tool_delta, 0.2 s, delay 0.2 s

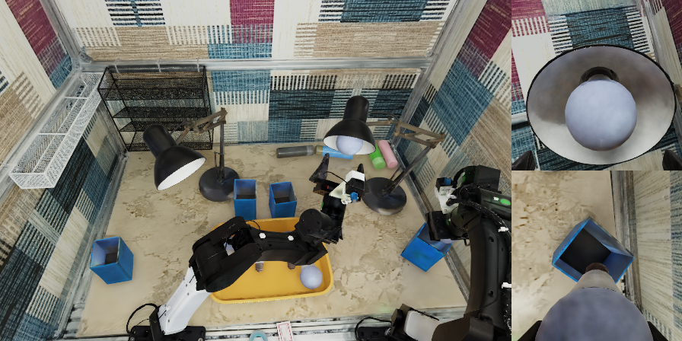R 487 663 370, 28 91 30, 96 -27 -7, 64. L 221 546 492, 27 -46 84, 95 24 -17, 86. Camera 886, 0 76 65, 100 0 0

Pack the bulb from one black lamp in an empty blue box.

R509508514511487500489 L500500500500500500501
